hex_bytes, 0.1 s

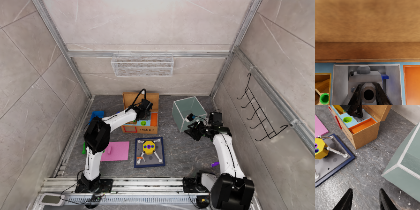R 193 704 401, -60 65 47, 61 0 79, 39. L -90 801 569, 3 85 53, 100 -2 -3, 20. Camera 905, 1 76 65, 100 -1 0

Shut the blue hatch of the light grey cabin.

80080080080080080093F8048007FC800800800FFF
